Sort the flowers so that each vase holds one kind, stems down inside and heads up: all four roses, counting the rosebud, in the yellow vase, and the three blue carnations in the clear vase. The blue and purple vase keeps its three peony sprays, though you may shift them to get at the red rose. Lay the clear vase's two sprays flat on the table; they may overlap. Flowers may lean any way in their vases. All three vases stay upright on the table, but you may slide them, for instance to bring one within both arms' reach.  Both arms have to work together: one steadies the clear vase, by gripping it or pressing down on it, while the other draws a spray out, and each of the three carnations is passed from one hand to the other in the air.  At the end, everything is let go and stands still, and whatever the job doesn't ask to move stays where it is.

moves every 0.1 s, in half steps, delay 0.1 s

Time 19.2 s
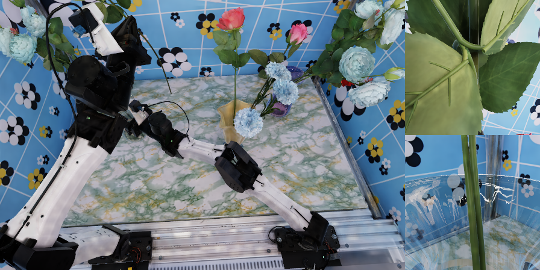C558 R420673384417494555555501584072 L463566368512467594589461475004

L609518528475544446497
L593538523478538461497
L579546519482532471497
L553542511489522481497
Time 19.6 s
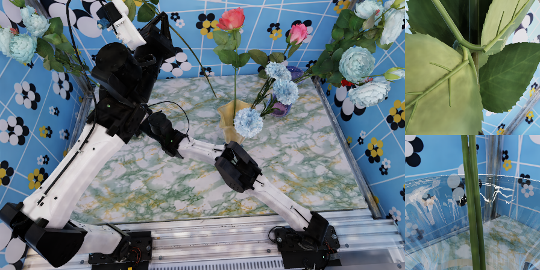C558 R420673384417494555555501584072 L478568372525472593569438463004

L538536508493516490497
L526530509496510494497
L520520507498506496497
L516516507
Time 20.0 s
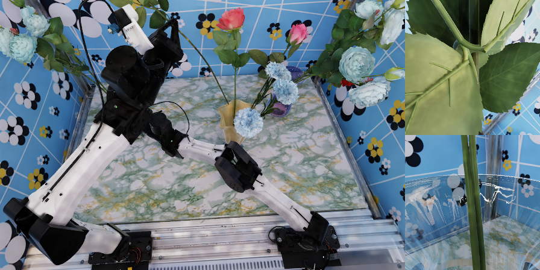C558 R420673384417494555555501584072 L482571373530475592563433461004

L514514507
L514516509
L514516509
L514516509
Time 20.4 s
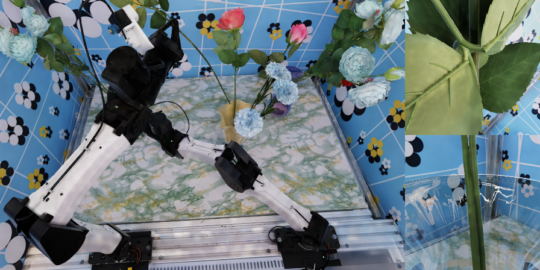C558 R420673384417494555555501584072 L483571373530474592562432461004

L510510505
L504502502
L498496498
L498496498
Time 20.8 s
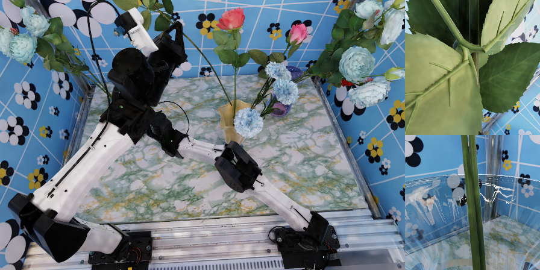C558 R420673384417494555555501584072 L484573374531475592562432461004

hold
hold
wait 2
L508518502500506502497
L518538507498510504497
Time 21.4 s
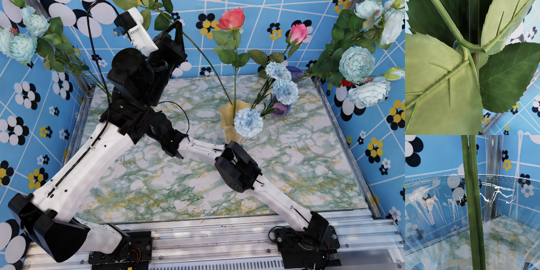C558 R420673384417494555555501584072 L484573374531475592562432460004

L529562512496516504497
L537572514496522504497
L541576516496524502497
L543580518498526502497
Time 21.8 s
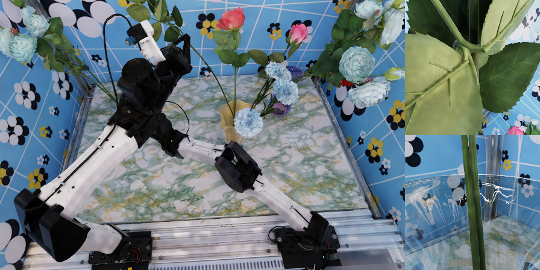C558 R420673384417494555555501584072 L489584375540479589560432457004

L541580518500526502497
L539578516502524502497
L537572514506524502497
L537570510508526502497
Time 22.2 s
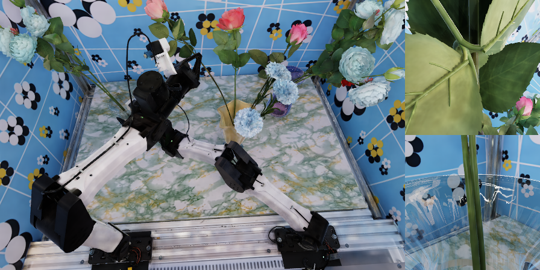C558 R420673384417494555555501584072 L497600378551484584556432453004

L532566508512524503497
L530562506514522503497
L524548503516520503497
L520534503516516503497
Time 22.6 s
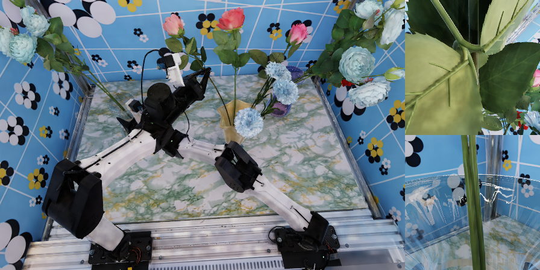C558 R420673384417494555555501584072 L502615380562485577552434446004

L514522501516512503497
L510516501514510503497
L502508502510506503497
L498502504508502502497
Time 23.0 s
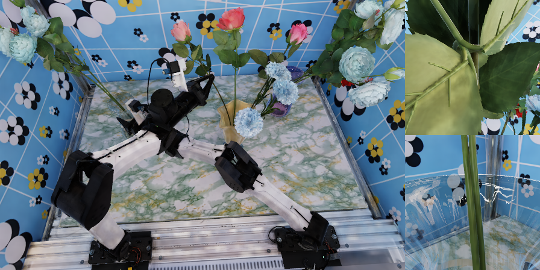C558 R420673384417494555555501584072 L505620380567482572548437439004

L496500504506500502497
L494500506
L494502508
L494504508
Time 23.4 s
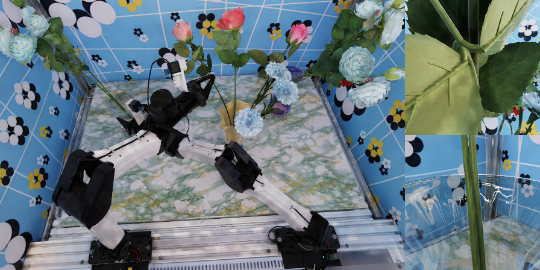C558 R420673384417494555555501584072 L506619379569481570547438437004

L494504508
L496504506
L498502504
hold
